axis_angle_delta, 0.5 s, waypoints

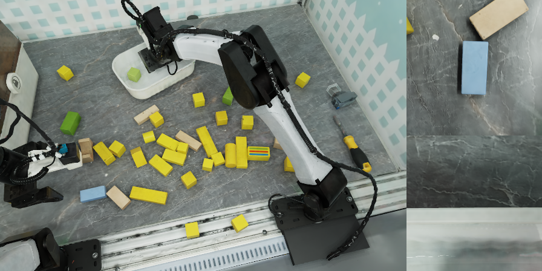R 550 14 31, 60 25 -76, 39 -92 0, 55. L 145 259 131, 3 -31 -95, -100 -7 -1, 65. Camera -117 -3 701, 47 -10 -88, -21 -98 0

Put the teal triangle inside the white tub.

right position: 0.2 0.3 -0.5; rotation: 0.18 -0.66 0.73 1.3; gripper: 1.4
left position: 0.1 0.0 0.0; rotation: 0.66 -0.45 -0.60 0.5; gripper: 6.4
